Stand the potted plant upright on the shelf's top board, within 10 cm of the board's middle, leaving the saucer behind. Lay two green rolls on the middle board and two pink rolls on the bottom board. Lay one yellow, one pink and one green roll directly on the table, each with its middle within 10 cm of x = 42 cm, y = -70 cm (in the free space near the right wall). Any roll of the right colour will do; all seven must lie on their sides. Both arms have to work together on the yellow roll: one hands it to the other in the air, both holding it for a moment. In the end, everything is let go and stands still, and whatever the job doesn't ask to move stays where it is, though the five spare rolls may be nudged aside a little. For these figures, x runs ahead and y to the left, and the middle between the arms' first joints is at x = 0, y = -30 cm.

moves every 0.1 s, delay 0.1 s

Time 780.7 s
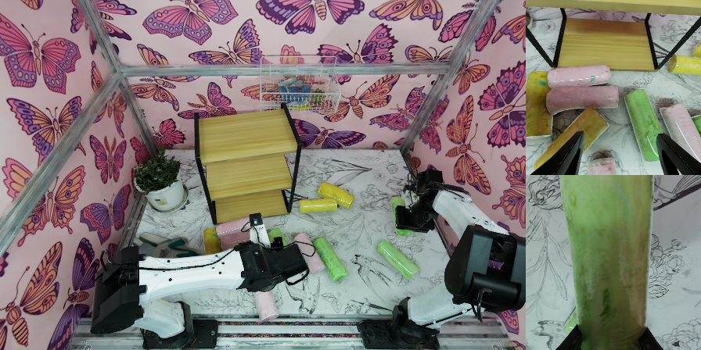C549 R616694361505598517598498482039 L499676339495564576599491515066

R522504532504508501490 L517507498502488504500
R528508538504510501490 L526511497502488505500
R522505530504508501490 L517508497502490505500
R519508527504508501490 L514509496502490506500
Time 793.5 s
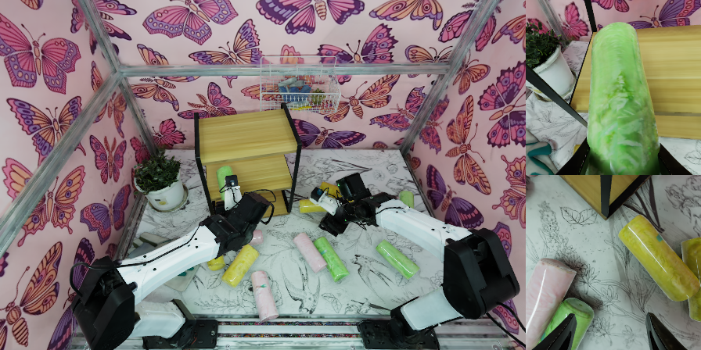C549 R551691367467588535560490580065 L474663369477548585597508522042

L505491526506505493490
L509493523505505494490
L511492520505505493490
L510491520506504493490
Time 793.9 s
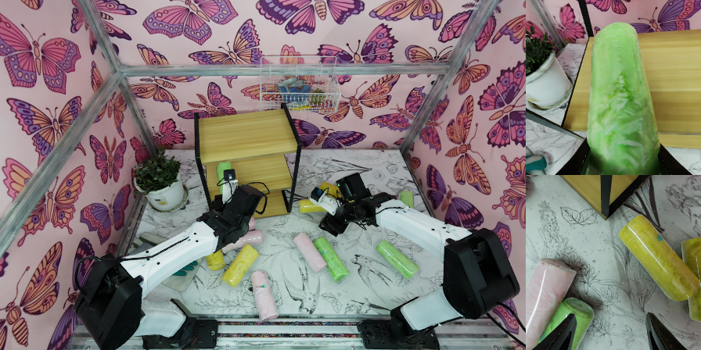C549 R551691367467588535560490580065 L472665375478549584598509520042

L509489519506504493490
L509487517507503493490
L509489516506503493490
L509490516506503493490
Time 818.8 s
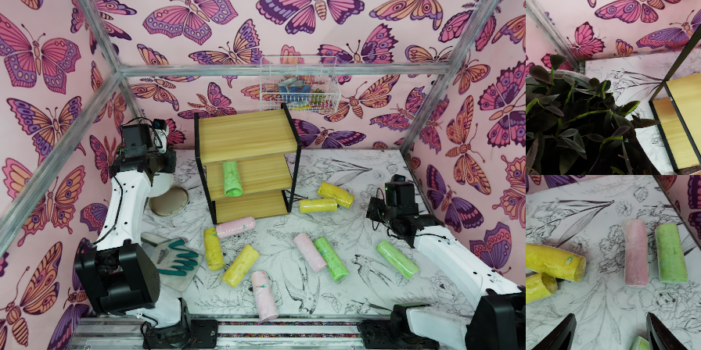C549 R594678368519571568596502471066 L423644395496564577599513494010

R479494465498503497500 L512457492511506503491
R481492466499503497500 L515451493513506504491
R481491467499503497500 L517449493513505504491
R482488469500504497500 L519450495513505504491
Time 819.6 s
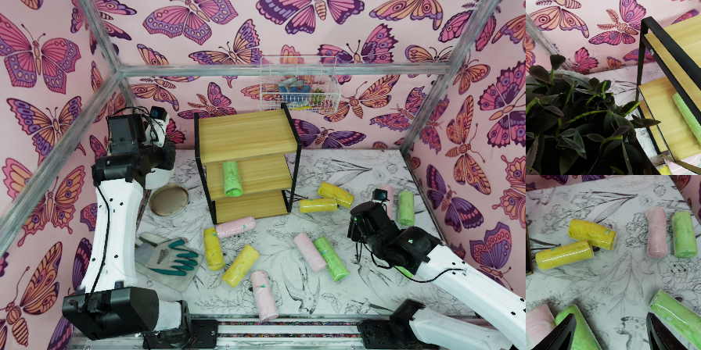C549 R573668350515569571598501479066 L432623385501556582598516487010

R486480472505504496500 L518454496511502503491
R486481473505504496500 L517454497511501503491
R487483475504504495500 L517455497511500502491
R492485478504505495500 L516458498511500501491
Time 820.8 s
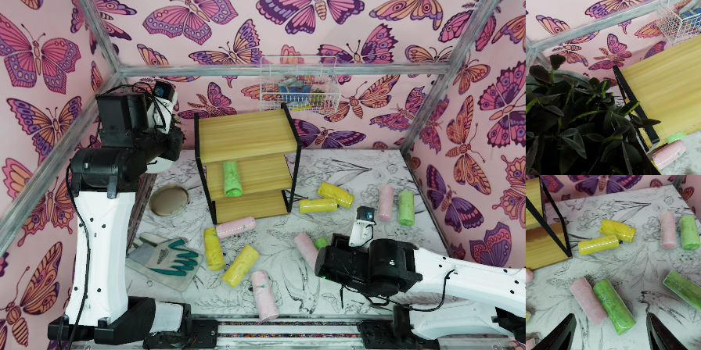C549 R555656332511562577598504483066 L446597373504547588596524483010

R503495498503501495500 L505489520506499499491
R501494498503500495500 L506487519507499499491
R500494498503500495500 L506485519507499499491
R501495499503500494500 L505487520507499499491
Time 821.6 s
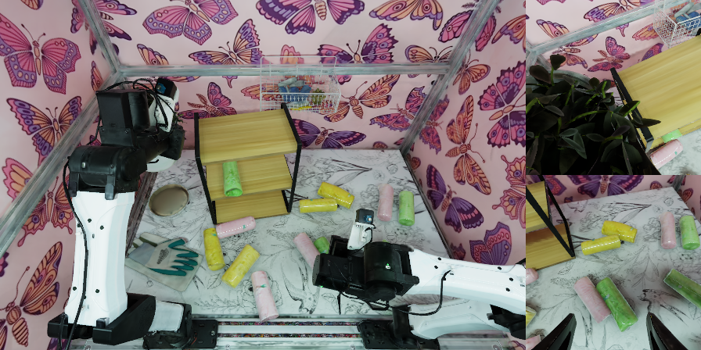C549 R554654330511561578598504483066 L447595372505546588595524482010

R504498502502500494500 L502491522507499499491
R503498502502500495500 L502490520507499499491
R502498501501500497500 L502487516508499499491
R501498501 L501486512508499499491
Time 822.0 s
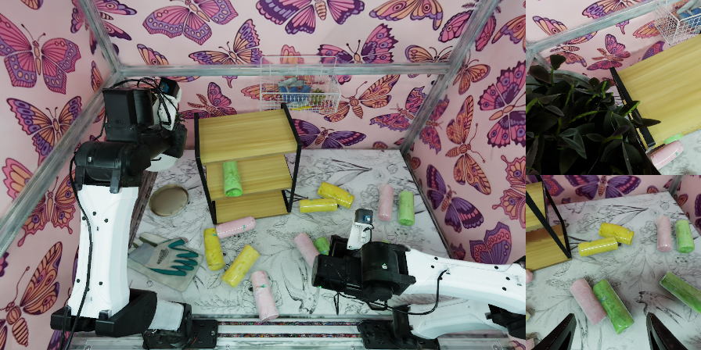C549 R555654330514560579598500482066 L448596374504547588596524482010

L500487509507499499491
L500491506506500499491
L500495504504500500491
L500498502
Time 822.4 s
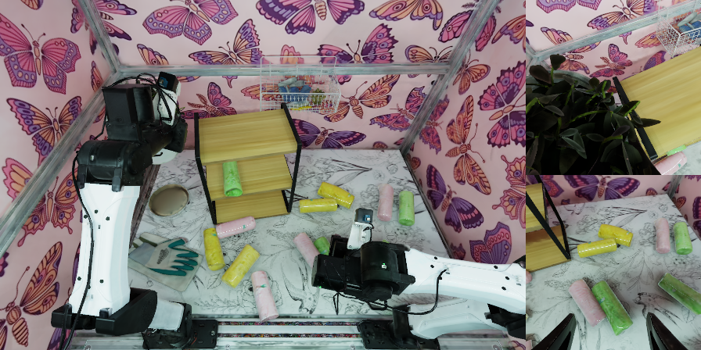C549 R555653331514559579598500482066 L448594378504542591596524485010

L500497498
L500496497
L500497497
L500498497
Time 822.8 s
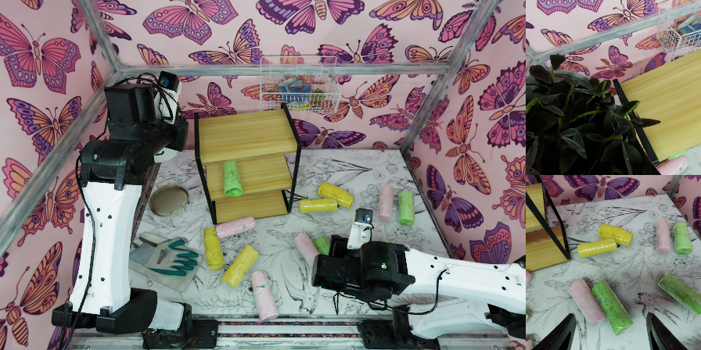C549 R555653331514559579598500482066 L448594378504541591596524485010

L500498496
L500498496
L500499497
hold
hold
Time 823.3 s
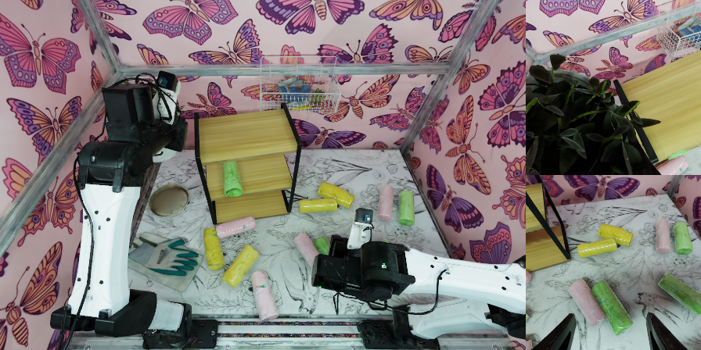C549 R555653331514559579598500482066 L448593377504540591596524485010

L500502501
L500502501
L500502501
L504499501499502500491
L508495500500503499491
L513489499501505498491
L517485499502507497491
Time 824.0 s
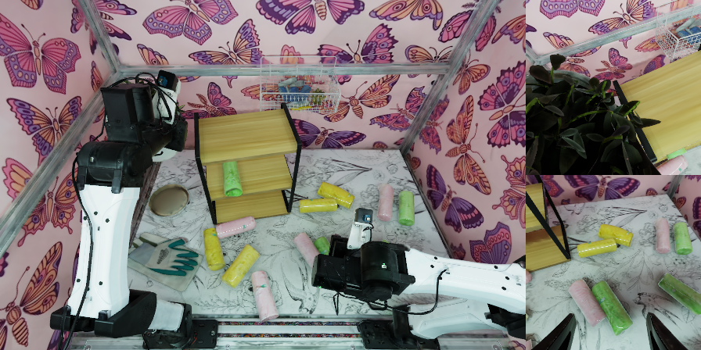C549 R555653331514559579598500483066 L449592377505540592596524484010

L523482499503510495491
L528481499503512494491
L538479499503515493491
L546476498503518491491
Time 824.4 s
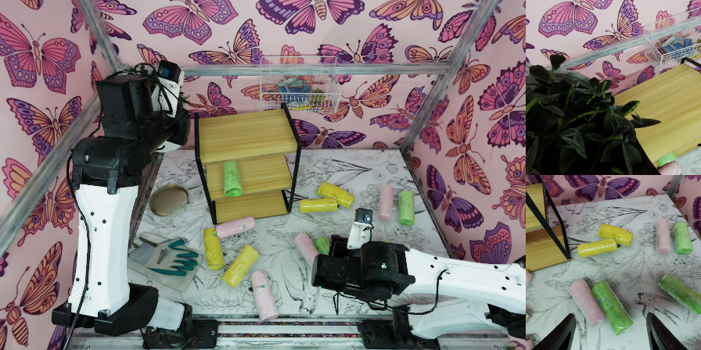C549 R555653331514559579598500483066 L456583376514533593595523477010

L550481498502518490491
L550486498501518490491
L544493499499515491491
L544497501498515491491
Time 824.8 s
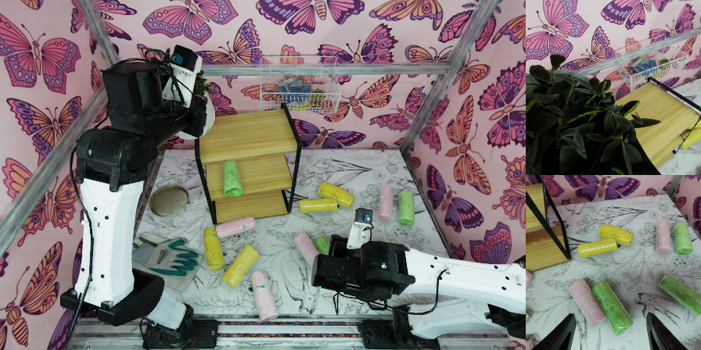C549 R555653331514559579598500483066 L470576374533526591591517462010

L546499502498515491491
L536500502498511493491
L531502504498509494491
L527503507498507495491
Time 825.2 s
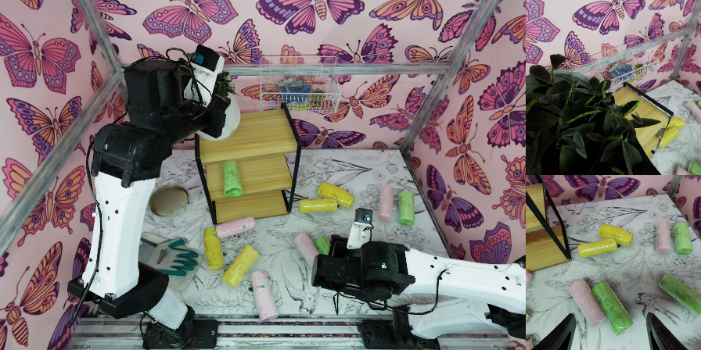C549 R555653331514559579598500483066 L481577373544528585587511451010

L523510511496505498491
L520516514495504500491
L514515514495503500491
L510515511495502500491
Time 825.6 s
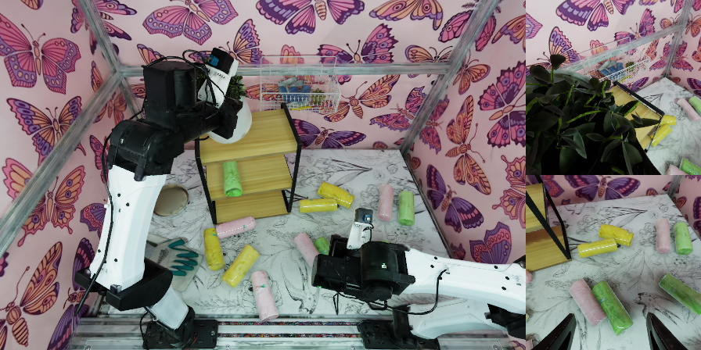C549 R555653331514559579598500483066 L487581376547531583585510448010

L509514509495502501491
L508515508494501501491
L509518509493502502491
L508517508494501502491
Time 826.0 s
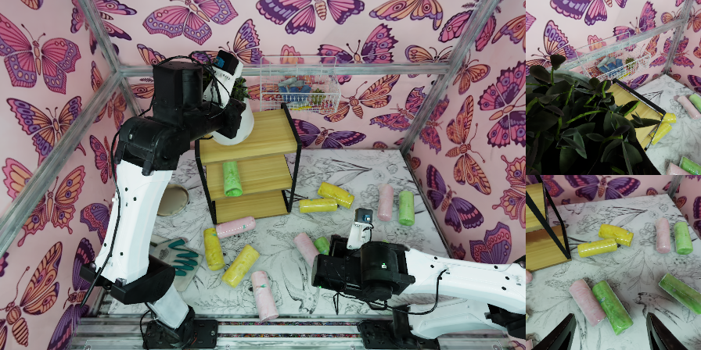C549 R555653331514559579598500483066 L488584378547535581584510447010

L506513505495501501491
L505510503496501501491
L505511504496501501491
L505513505495501501491
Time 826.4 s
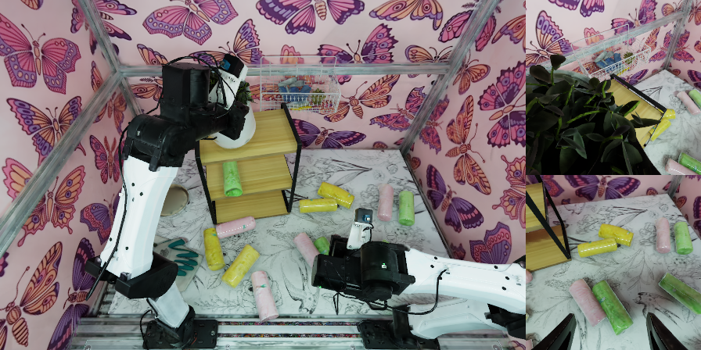C549 R555653331514559579598500483066 L489586379547537580584509447010

L505511505495501501491
L504510505496501501491
L503507503497501501491
L503505501
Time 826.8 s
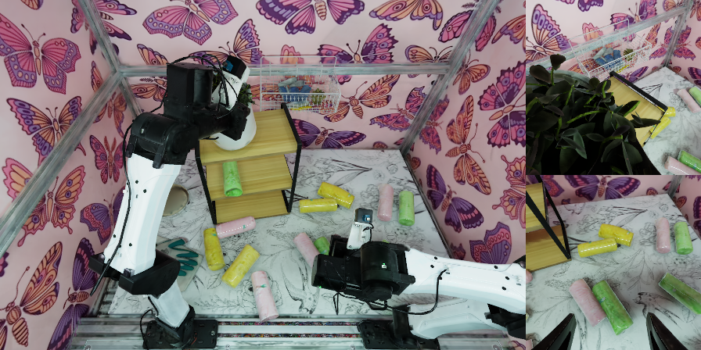C549 R555653331514559579598500483066 L490588380546539579584509446010

L502504501
L502504501
L503504501
L502503501
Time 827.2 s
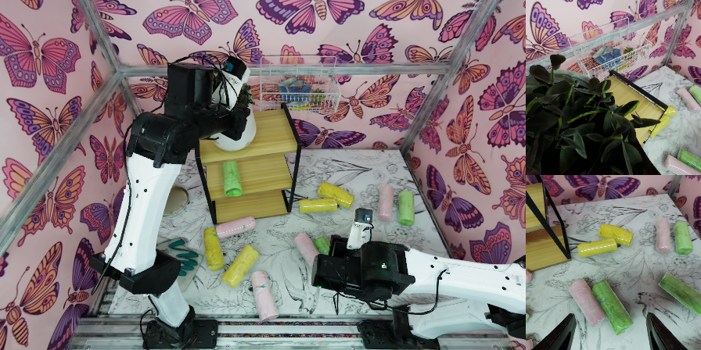C549 R555653331514559579598500483066 L490588380546540579584509446010

L502502501
L502502501
L501502500
hold
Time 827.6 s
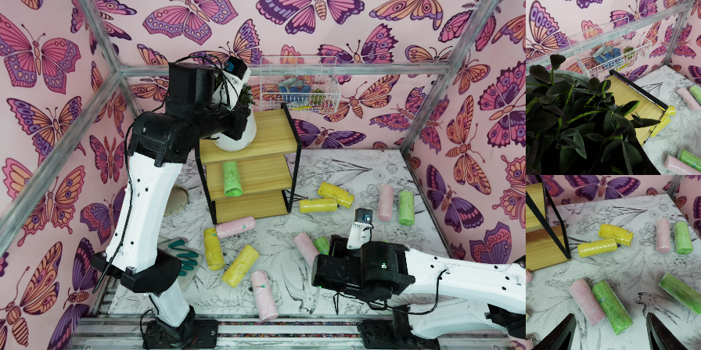C549 R555653331514559579598500483066 L490589380546540579584509446010

hold
hold
hold
hold
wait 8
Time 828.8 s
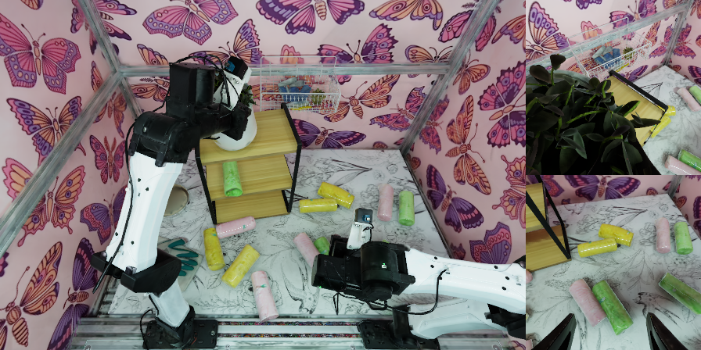C549 R555653331514559579598500483066 L490589380547540579584509446010

L500501499499499500514
L500501499499499500512
L499501499499499500510
L498503499
L498504499
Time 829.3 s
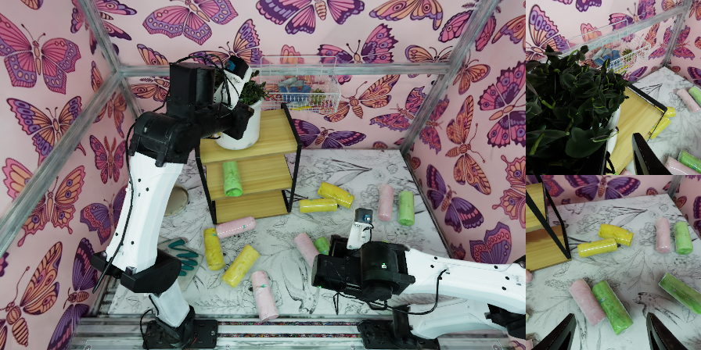C549 R555653331514559579598500483066 L490588380547539579583509446021

L498503499
L499499500500499499500
L500494501501500498500
L500487502504500496500
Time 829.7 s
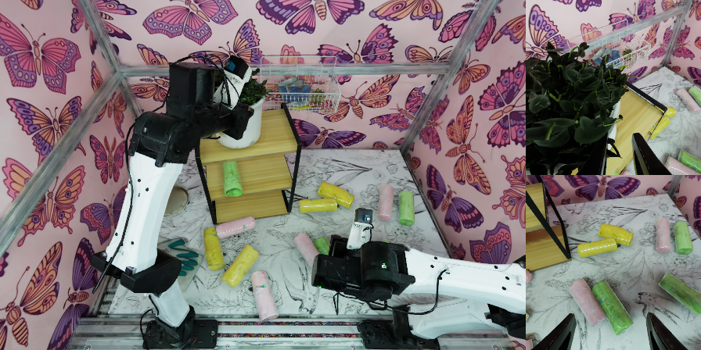C549 R555653331514559579598500483066 L490588380547539579583509446021

L501481502506500495500
L497483498505500496500
L494481492505501496500
L486484480503500497500
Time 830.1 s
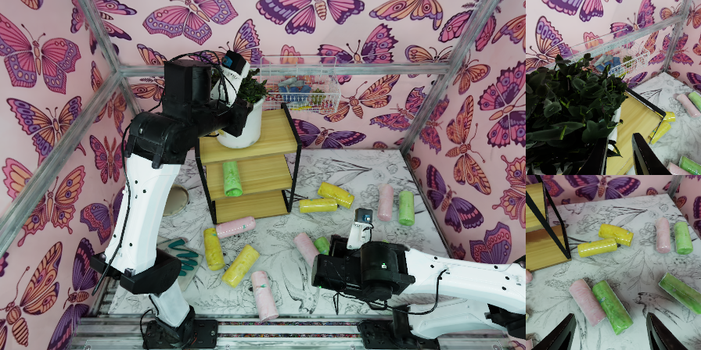C549 R555653331514559579598500483066 L490584380548535581584510446021

L481487468501501498500
L482491472
L483507473495500501500
L487524477490500504500
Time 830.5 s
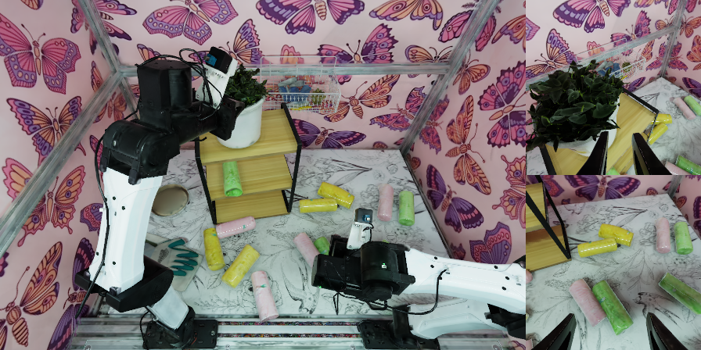C549 R555653331514559579598500483066 L485577369549528582584510446021

L492545482484499508500
L494552485482499509500
L495552486483499509500
L497552488484498508500
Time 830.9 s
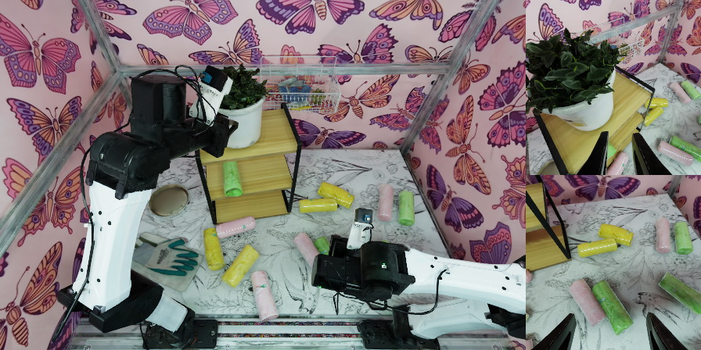C549 R555653331514559579598500483066 L482589364547543577583508445021

L498552488484498508500
L499551489485498508500
L498537493489497506500
L498538494489497506500
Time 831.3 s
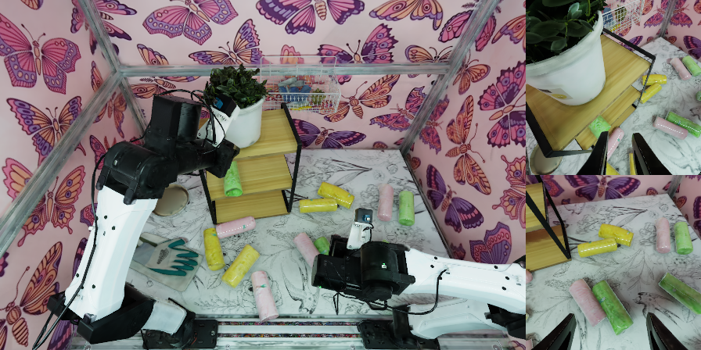C549 R555653331514559579598500483066 L483603360543558570582507443021

L498540493488497506500
L498548491486497508500
L498536493489497506500
L498537493489497506500
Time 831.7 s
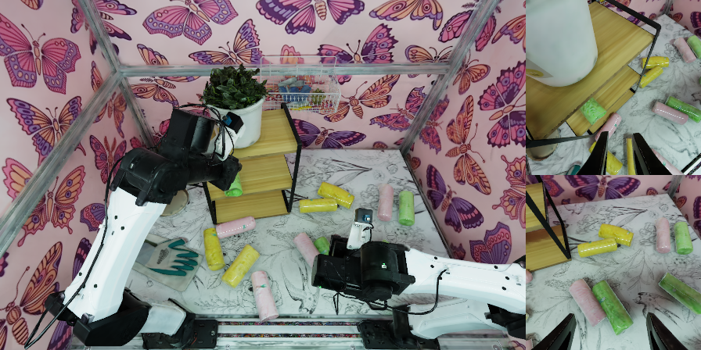C549 R555653331514559579598500483066 L483615357539567563582506443021

L498540493488497506500
L499549491486497508500
L499537494489498506500
L498538493489498506500
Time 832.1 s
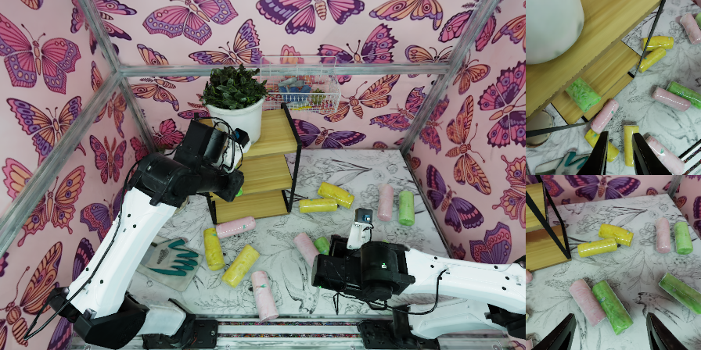C549 R555653331514559579598500483066 L484624355535575556582505443021

L498539493488497507500
L499549491486497508500
L499537493489498507500
L498540494488497507500
